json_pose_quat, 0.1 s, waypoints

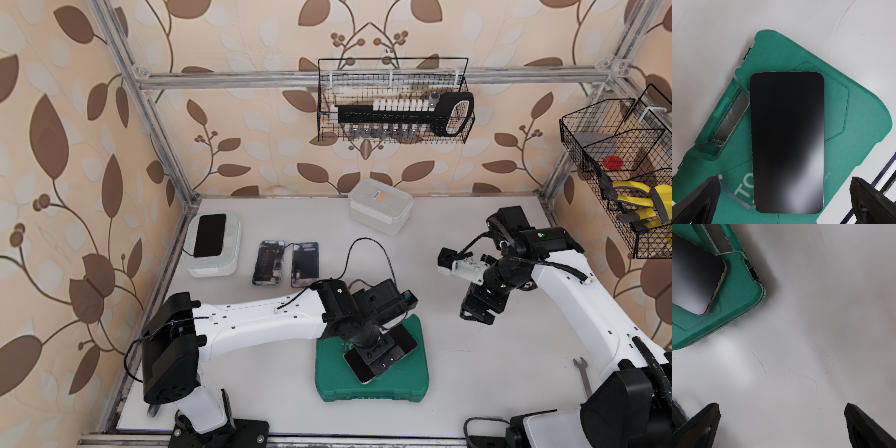R 257 -214 173, 16 24 -96, 90 -44 4, 91. L 170 -14 129, 24 -28 -93, -80 -60 -3, 90. Camera -176 18 893, 66 7 -75, 7 -100 -4
{"right": {"position": [0.257, -0.214, 0.173], "rotation": [0.060, -0.837, -0.527, -0.135], "gripper": 0.091}, "left": {"position": [0.170, -0.014, 0.129], "rotation": [0.071, 0.877, -0.444, 0.170], "gripper": 0.090}}

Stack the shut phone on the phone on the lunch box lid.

{"right": {"position": [0.247, -0.217, 0.162], "rotation": [0.068, -0.838, -0.531, -0.108], "gripper": 0.092}, "left": {"position": [0.167, -0.015, 0.125], "rotation": [0.076, 0.880, -0.442, 0.155], "gripper": 0.092}}
